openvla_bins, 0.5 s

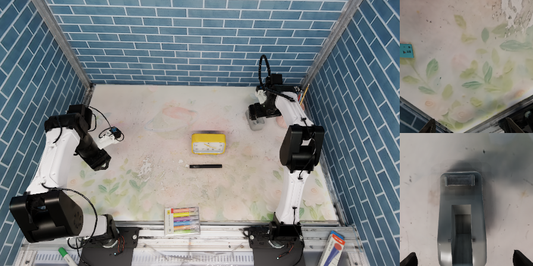R 281 -81 1029, -8 26 96, 98 -15 12, 87. L -367 104 807, -3 52 85, 76 56 -32, 63. Camera 909, 2 -52 -85

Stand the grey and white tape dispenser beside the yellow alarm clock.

128 128 128 128 128 128 242 128 128 128 128 128 128 178
